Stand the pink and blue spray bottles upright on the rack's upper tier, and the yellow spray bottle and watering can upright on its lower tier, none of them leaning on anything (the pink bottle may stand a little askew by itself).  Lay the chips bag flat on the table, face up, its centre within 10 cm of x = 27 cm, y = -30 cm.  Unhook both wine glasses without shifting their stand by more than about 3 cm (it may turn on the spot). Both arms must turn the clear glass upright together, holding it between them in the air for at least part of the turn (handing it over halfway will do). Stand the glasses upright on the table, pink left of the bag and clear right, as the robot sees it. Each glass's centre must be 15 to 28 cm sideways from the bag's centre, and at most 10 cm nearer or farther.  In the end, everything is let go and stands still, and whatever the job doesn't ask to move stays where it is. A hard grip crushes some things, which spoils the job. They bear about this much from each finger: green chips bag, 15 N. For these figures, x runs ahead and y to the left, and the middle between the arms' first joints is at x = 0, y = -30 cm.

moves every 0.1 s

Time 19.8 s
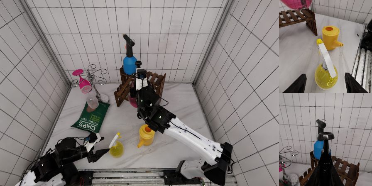C550 R500608367487494599599497513019 L455676311580541544549498413065

R521435536503494497490 L499506504498497502500
R518435538504490498490 L499506504498497502500
R518442539505491499490 L499506505498497502500
R517449539507493499490 L499506504498497502500
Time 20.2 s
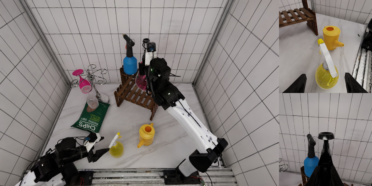C550 R511588386487493599599495513019 L454676312579541545550498414065

R514463538507497501490 L499506504498498502500
R511471539507499502490 L500506503
R509482536508500505490 L500505502
R509487532510501508490 L500503500
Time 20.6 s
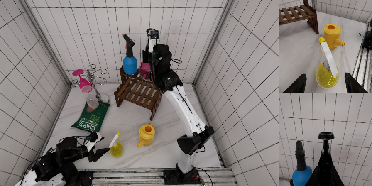C550 R515587403488493599599494512019 L454677312578543545551497414065

R509491517512500508490
R510488505516500508490
R508493497513500505490
R507506494506500502490
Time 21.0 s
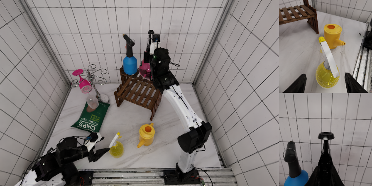C550 R517592409489486598599498511019 L454677312578543545551497414065

R505504493
R503503495
R502503497
R502503497
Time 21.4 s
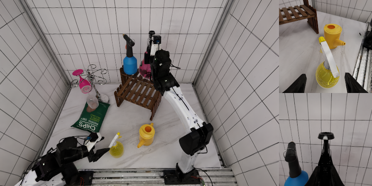C550 R517592408489484598599499511019 L454678312578543545551497414065

R502503497
R502503497
R502503498
R502503499
